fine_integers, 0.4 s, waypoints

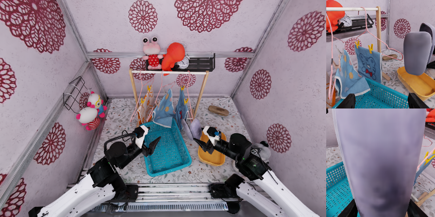R 203 -120 296, 66 71 -25, 75 -62 20, 62. L 183 108 343, 71 -70 -7, -70 -71 -3, 70. Camera -129 63 896, 64 0 -76, -1 -100 0
20270,-12012,29604,-19301,-11043,-16483,6166,18305,10776,34296,18336,-7768,17329,6965

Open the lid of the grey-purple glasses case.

22466,-21812,29073,-22983,-14394,-16677,5714,24708,14575,28002,22926,-6379,18382,5387
